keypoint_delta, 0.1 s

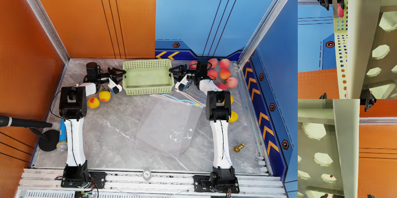R 125 857 693, -97 11 22, -11 -99 2, 40. L -157 852 676, 93 14 34, -14 99 -4, 40. Camera 933, -1 86 51, 100 1 0

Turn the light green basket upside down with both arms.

R500500500499495500501505500 L499501501502495498501505498
